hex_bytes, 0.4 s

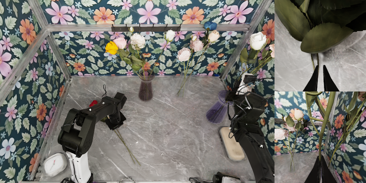R 454 547 500, 23 -4 97, 97 -10 -23, 4. L -123 861 439, -1 100 3, 80 -1 60, 13. Camera 886, 0 77 63, 100 0 0

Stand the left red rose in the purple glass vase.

6047D389A8346F6811FFF800800800800800800DF1
